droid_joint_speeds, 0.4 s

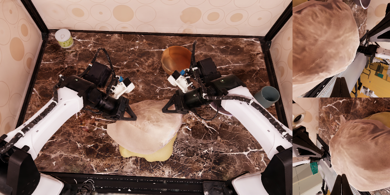R joints 26 90 70 -51 -48 17, 264 -67 188, -8 77 -63, 18 -61 -77, 3. L joints -27 94 72 -56 49 -12, 240 49 179, -20 -74 -64, -24 -60 76, 2. Camera -2 8 866, 42 -1 -91, -1 -100 0

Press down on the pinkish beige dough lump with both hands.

[0.10, 0.04, -0.12, 0.19, 0.03, 0.05, 0.98, -0.08, 0.04, -0.12, 0.24, -0.04, -0.10, 0.98]
